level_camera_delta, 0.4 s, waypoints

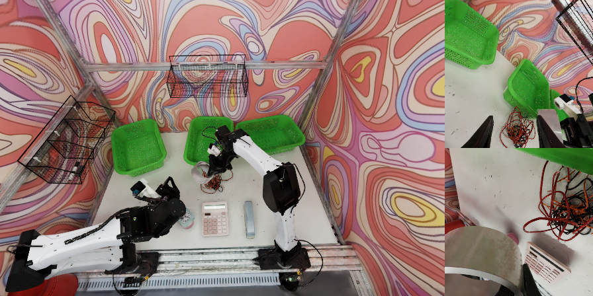R -62 710 437, -57 80 -18, 76 60 24, 9. L -223 626 342, -14 23 96, 71 -65 26, 46. Camera 881, -1 77 64, 100 1 0

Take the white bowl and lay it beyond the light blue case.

R657519497514510445491 L394509470450516533501
